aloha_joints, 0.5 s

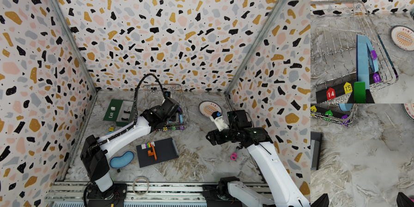R joints 7 60 63 -66 -8 -12, 231 -256 213, 44 19 -88, 36 -93 -2, 82. L joints -50 98 89 -34 -21 -32, 351 -19 260, 73 -30 -61, -23 -95 19, 10. Camera -110 67 870, 64 -1 -77, 1 -100 2
[-0.880, 1.707, 1.560, -0.586, -0.373, -0.560, 0.11, 0.117, 1.046, 1.102, -1.160, -0.142, -0.202, 0.88]

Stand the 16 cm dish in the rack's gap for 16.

[-0.797, 1.843, 1.557, -0.454, -0.348, -0.899, 0.00, 0.120, 1.056, 1.096, -1.131, -0.113, -0.190, 0.88]
